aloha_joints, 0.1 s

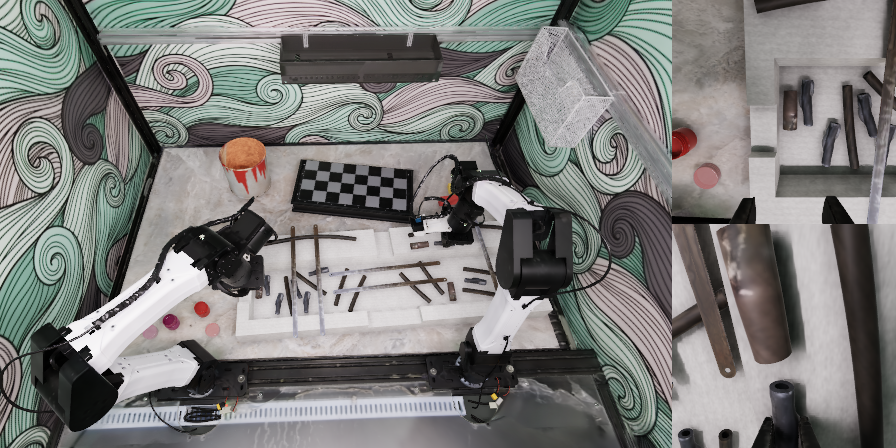R joints -1 103 70 -58 -5 -88, 317 -298 66, 1 8 -100, 100 -6 0, 12. L joints -38 65 55 -69 -11 -40, 183 198 156, 28 1 -96, 5 -100 0, 36. Camera -180 21 918, 55 -3 -83, -4 -100 1
[-0.664, 1.129, 0.968, -1.201, -0.188, -0.704, 0.38, -0.025, 1.789, 1.224, -1.007, -0.082, -1.529, 0.13]

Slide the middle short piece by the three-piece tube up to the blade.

[-0.664, 1.129, 0.968, -1.201, -0.188, -0.704, 0.39, -0.031, 1.782, 1.238, -1.033, -0.082, -1.535, 0.00]
